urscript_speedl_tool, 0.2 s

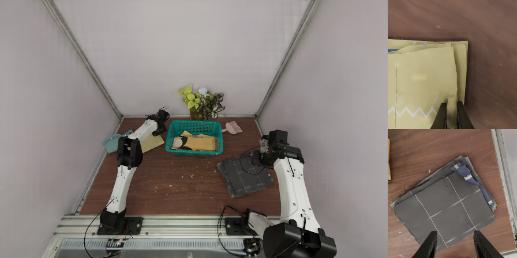R 319 619 306, 9 93 35, 97 0 -26, 45. L -283 777 626, -31 87 38, 85 8 52, 9. Camera 798, -1 76 65, 100 1 0

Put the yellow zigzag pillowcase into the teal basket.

speedl(in_tool([0.000, 0.000, 0.000, 0.00, 0.00, 0.00]), a=5) # right
rq_move(134) # right
speedl(in_tool([-0.014, -0.012, -0.195, -0.48, -0.27, 0.39]), a=5) # left
rq_move(255) # left
